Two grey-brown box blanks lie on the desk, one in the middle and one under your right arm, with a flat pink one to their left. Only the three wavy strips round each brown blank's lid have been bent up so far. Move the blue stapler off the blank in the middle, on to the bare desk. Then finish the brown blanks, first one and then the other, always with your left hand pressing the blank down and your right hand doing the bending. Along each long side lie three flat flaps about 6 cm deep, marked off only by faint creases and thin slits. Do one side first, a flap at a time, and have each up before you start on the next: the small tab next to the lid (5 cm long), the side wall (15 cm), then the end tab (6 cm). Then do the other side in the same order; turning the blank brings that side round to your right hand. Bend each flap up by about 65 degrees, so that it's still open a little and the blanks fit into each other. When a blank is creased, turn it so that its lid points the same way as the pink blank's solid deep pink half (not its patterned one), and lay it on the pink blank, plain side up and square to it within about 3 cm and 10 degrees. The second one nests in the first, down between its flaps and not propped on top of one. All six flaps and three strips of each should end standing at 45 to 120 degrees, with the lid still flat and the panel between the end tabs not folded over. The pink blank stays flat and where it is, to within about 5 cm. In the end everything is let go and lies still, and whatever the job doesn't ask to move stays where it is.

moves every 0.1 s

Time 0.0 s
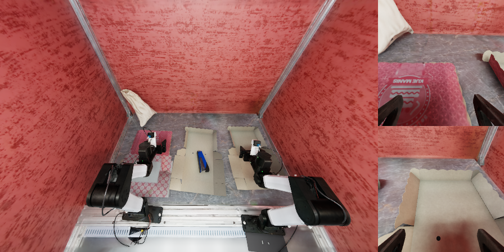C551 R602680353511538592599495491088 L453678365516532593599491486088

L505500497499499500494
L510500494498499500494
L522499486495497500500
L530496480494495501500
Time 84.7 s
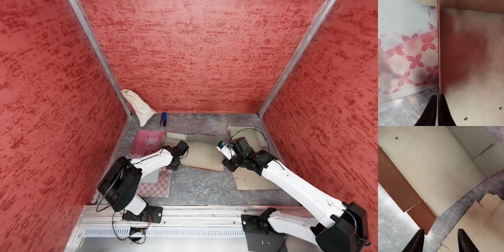C551 R555668325479590538575490565040 L478694332484594530519473594002

R500500502499501501500 L502491504501501500499
R501501503499502502500 L499488502501503502499
R500501506498505506500 L493482504500508504499
R501501509497508510500 L487478505500512505499
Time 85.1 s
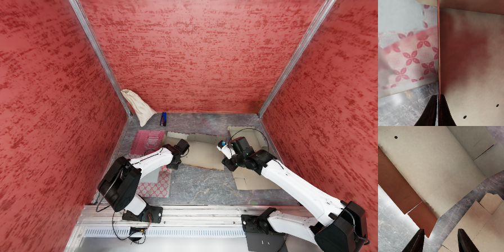C551 R556668326478590537577492564040 L478691333485594531522473594002

R500502511496511513500 L481478508499519506499
R499504512495513516500 L477479511499523506499
R498505512494513517500 L479485514497528505499
R498506512494514518500 L485491517496531504499
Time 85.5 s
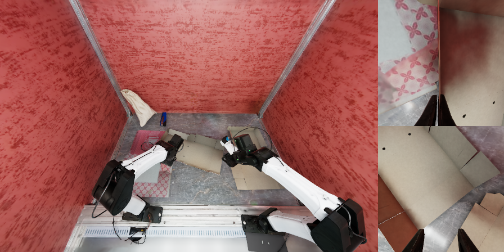C551 R556669330473588538584503554040 L473687336485594532536475590002

R498508512493513518500 L492493520496533503499
R497507512494513519500 L499495523496534503499
R497507512494513519509 L505498525496535503499
R497506512494514519509 L508500526496535503499
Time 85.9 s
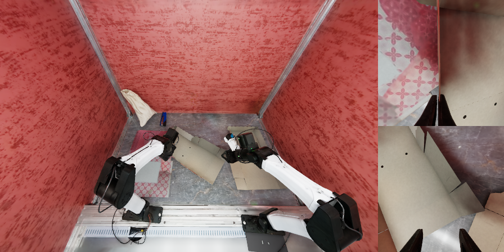C551 R557671335463585538590522539046 L470685344491595530563482575002

R495505512494513518506 L511500527497534503499
R493505512494513518500 L514499528498534503499
R487507509495510515500 L517500528499533502499
R482509507496508513500 L517501527499533501499
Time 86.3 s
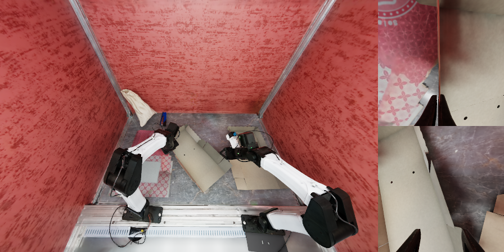C551 R556673339456581539590536526049 L474686353498596529583485554002

R476513504497505509500 L516507524498530500499
R472517501498503506500 L515512522497528499499
R472522498499501504500 L512515516496523499499
R479523498 L509514511497517498499
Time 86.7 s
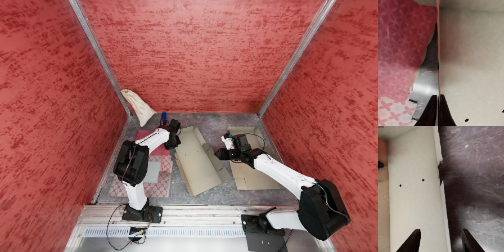C551 R548679339452579538588542522049 L478690359504597525593487534002

R486521500 L507511507498513498499
R489516501 L504505505500509498499
R491513501 L503501506501506498499
R493511500 L502499506502504498499
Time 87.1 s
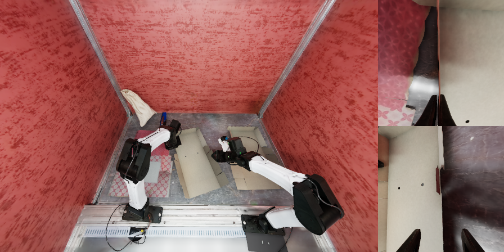C551 R545683339452579538588543521049 L479692359506597522595488528002

R494511500 L501499506502503498499
R495511499 L501500506502502498499
R496509498 L501500506501502498499
R497509497 L501500505
